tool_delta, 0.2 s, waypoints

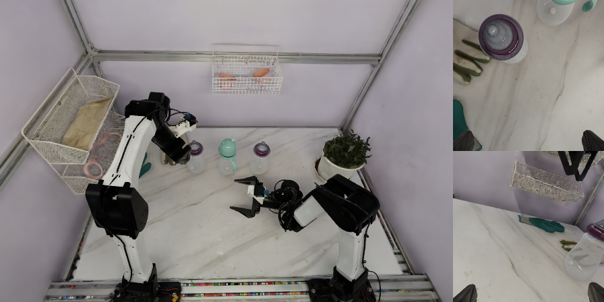R 50 743 430, -98 1 18, 17 -31 93, 92. L -152 632 531, 24 94 25, 72 0 -70, 89. Camera 870, 2 76 65, 100 -2 0

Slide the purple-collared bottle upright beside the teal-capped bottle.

done
